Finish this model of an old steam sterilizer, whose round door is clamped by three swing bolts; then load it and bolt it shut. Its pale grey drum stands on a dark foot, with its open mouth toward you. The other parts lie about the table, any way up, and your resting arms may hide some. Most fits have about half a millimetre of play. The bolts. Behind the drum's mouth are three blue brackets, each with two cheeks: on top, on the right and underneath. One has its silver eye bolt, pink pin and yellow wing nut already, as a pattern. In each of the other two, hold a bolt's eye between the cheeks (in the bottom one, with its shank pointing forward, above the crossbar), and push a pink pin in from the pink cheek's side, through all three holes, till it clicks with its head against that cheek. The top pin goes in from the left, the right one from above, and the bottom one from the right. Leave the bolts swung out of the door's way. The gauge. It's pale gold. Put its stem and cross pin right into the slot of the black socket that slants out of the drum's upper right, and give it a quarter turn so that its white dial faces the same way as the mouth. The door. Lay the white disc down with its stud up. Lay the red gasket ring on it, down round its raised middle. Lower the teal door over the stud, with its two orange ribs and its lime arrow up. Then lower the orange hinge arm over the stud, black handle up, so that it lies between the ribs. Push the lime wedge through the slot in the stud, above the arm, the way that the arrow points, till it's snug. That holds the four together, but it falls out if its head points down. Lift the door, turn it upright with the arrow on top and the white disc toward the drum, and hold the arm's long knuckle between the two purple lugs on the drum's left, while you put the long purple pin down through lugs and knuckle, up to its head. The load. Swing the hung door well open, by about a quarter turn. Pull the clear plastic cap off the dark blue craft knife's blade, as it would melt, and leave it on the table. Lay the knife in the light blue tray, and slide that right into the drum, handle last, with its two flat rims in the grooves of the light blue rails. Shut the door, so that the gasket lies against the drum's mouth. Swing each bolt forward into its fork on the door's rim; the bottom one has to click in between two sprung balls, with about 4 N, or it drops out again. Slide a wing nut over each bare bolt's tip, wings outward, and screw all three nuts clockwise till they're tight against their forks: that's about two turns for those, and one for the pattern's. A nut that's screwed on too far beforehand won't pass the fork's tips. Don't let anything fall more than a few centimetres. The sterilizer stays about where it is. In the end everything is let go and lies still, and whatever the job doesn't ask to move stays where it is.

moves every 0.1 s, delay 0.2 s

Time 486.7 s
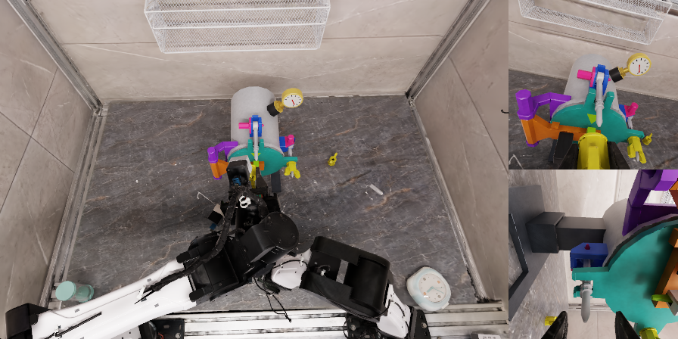C563 R499679326508499600496400500039 L497631316499526597598479506021

R479503496501485485500
R476504495501483484500
R476505494501483483500
R477507493501483483500
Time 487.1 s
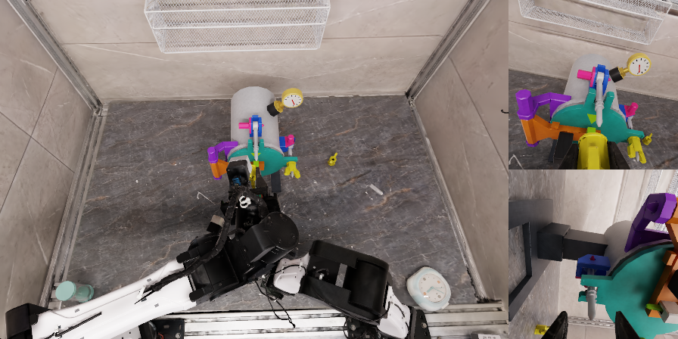C563 R495681324496500600483401499039 L497631316499526597598479506021

R485509493501487486500
R491510493500491488500
R502508494498497496500
R510504494497502502500
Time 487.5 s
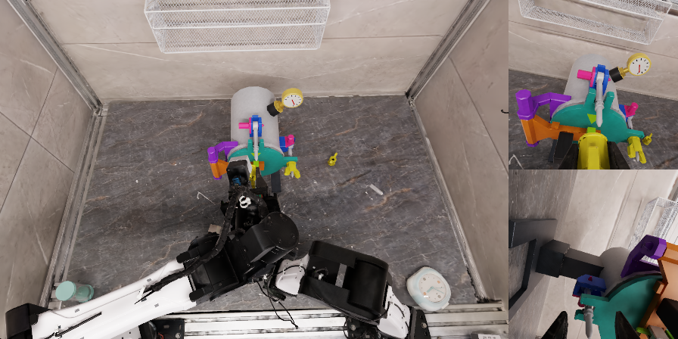C563 R491683322481501598469405495039 L497631316499526597598479506021

R516501495496505507500
R519496495496507511500
R522490495497509515500
R523486495498510517500
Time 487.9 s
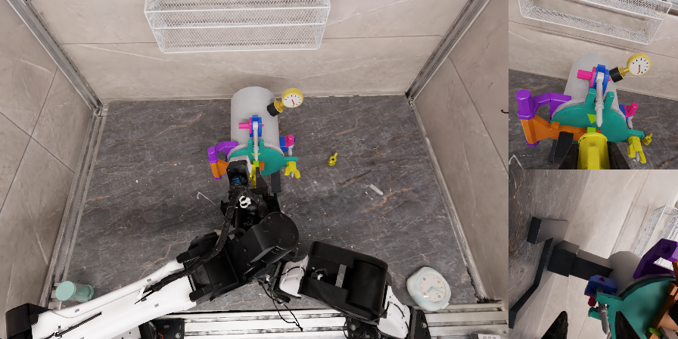C563 R493687321481505598466406498039 L497631316499526597598479506021

R523486495498511517500
R523488495498511516500
R523489495499511515500
R523489495499511514500
